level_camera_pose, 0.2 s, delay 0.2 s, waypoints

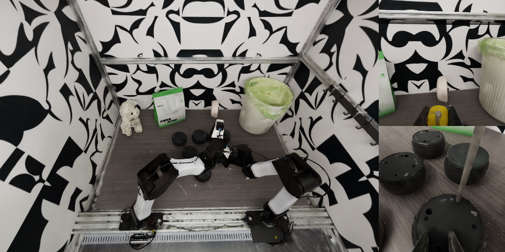R 181 842 465, -70 48 53, 61 1 80, 22. L 154 631 516, 13 -7 99, 99 0 -13, 22. Camera 898, 2 78 63, 100 -2 0
R545711366430548553561501580022 L539658379513493599599500487022

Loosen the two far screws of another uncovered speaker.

R547714364432553550561503579022 L540659378493493600600502507000
